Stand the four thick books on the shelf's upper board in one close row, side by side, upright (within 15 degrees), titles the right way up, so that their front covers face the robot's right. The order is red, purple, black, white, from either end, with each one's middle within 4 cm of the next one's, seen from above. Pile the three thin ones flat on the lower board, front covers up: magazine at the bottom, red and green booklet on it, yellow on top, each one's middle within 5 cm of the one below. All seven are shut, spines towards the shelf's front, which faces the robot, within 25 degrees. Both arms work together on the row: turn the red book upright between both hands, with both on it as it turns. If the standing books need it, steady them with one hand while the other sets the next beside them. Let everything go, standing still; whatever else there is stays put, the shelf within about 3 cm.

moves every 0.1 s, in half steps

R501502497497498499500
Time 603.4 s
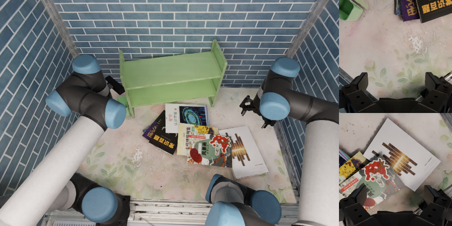C556 R584680358499600496573498432085 L434677363500600498572499430085

R500508488494494497500
R499518475485488495500
R498532457477480492500
R499544438466470490500
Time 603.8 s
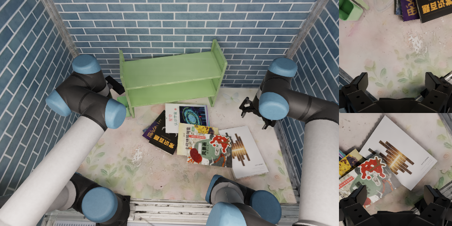C556 R584681356502600492576494435085 L434677363500600498572499430085

R500554419454458485500
R503558401445448481500
R508558387434436478500
R517554377426426476500
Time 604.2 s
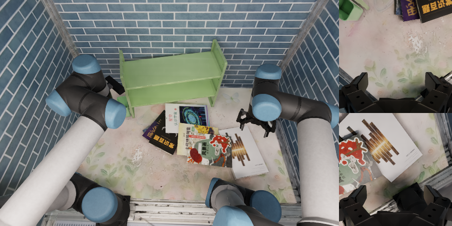C556 R585687346513595473586476455085 L434677363500600498572499430085

R528544373418416474500
R538532374410406471500
R549518384402396471500
R556502401397388470500
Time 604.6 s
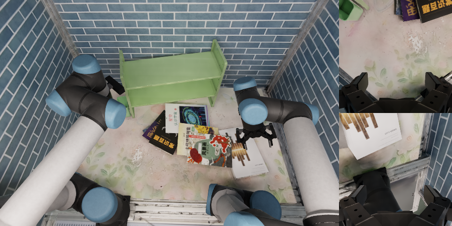C556 R588691332534581453591459494085 L434677363500600498572499430085

R562486423389380467500
R563474452383374466500
R556466486378368464500
R544464521375364464500
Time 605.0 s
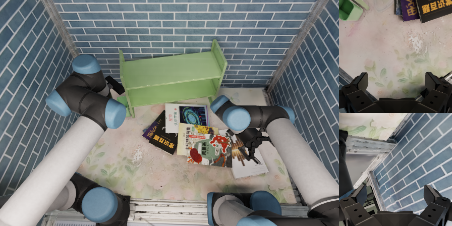C556 R597688323574546451567461564085 L434677363500600498572499430085

R527468554371362461500
R501476582368360459500
R473492606367358457500
R442512619366358453500
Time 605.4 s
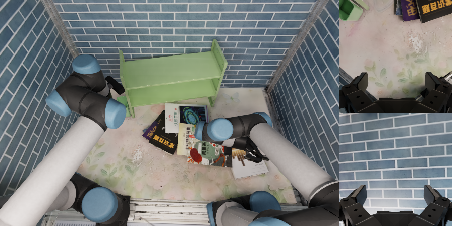C556 R599684332598513487513501599085 L434677363500600498572499430085

R409536622368360452500
R380560616370362448500
R355586600374366446500
R335608579379368443500
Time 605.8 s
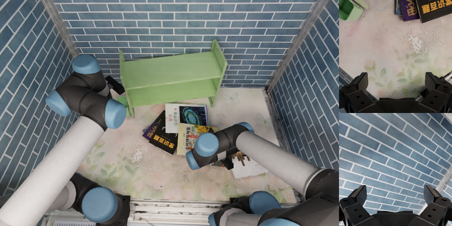C556 R586689347591500542465554577085 L434677363500600498572499430085

R326628550385372444500
R322642520391378443500
R327650489399384445500
R337652462407392447500
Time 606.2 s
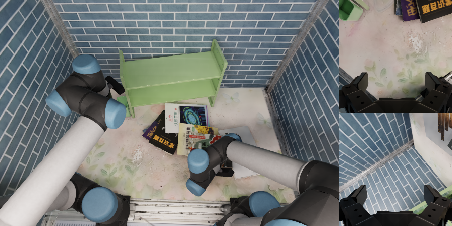C556 R565705352559511580455587521085 L434677363500600498572499430085

R354650439415400450500
R373642424423408455500
R393632414432418458500
R414616411441428462500
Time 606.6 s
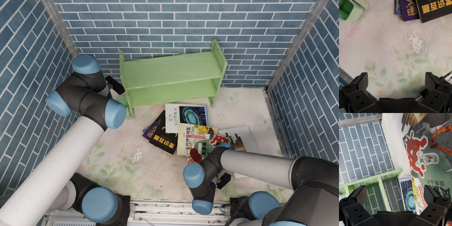C556 R548721345529531591473593477085 L434677363500600498572499430085

R433600416451440468500
R452580426461452476500
R470558444471466482500
R484538461481478488500
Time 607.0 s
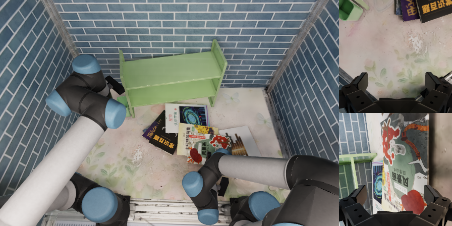C556 R541731337513544589490590457085 L434677363500600498572499430085

R492524474489488493500
R498514485494494494500
R501510490
R502506492
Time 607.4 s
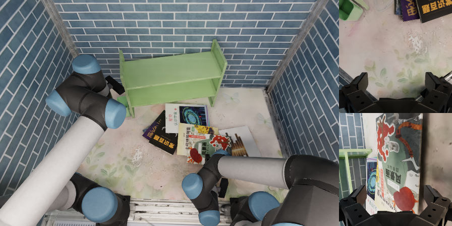C556 R540733335511546588493589454085 L434677363500600498572499430085

R503504494
R504504495
R505502497
R503502498
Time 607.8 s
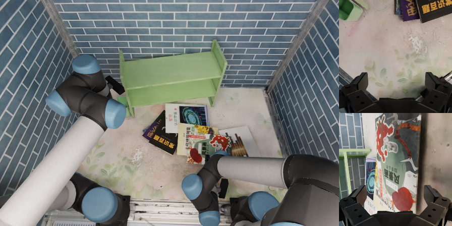C556 R540733334511547588495588454085 L434677363500600498572499430085

hold
hold
hold
hold
R500510500501500502486
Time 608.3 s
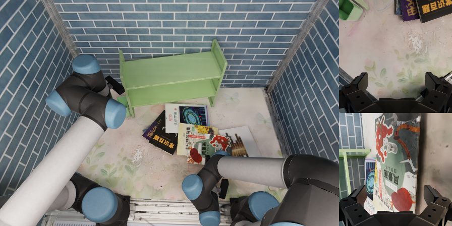C556 R540733334511547588495588453085 L434677363500600498572499430085

R500522500501500502486
R501528497501500502486
R500534504
R502538511498500501480
